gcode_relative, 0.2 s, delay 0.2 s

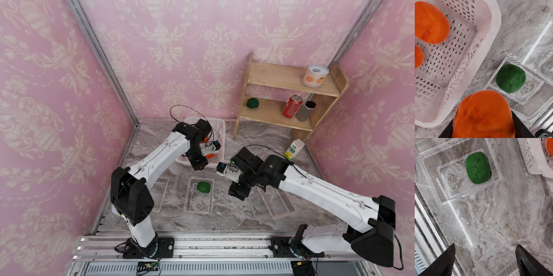R 198 -47 173, 15 32 -94, 89 -45 -1, 72. L 305 106 175, 9 -10 -99, -89 -46 -3, 54. Camera -53 66 798, 63 0 -77, 0 -100 0

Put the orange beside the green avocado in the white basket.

T1 G91 G1 X10.3 Y22.7 Z-14.5 A0.9 B-0.4 C3.7 S72.0
T2 G91 G1 X21.8 Y1.9 Z2.0 A-1.5 B-0.2 C4.4 S46.3
